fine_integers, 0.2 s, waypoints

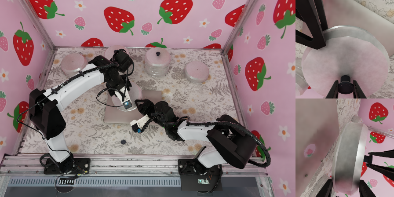R 266 -18 126, 66 68 -32, 3 40 92, 42. L 309 53 162, 16 -18 -97, -40 89 -23, 23. Camera -144 -49 891, 50 -1 -87, 0 -100 2
26619,-1849,12618,5394,21010,13590,4161,30870,5296,16178,-6435,29330,-3219,2324

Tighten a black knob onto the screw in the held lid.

26597,-1944,12291,5477,21151,13368,2744,31023,5134,16283,-6424,29323,-3245,1602
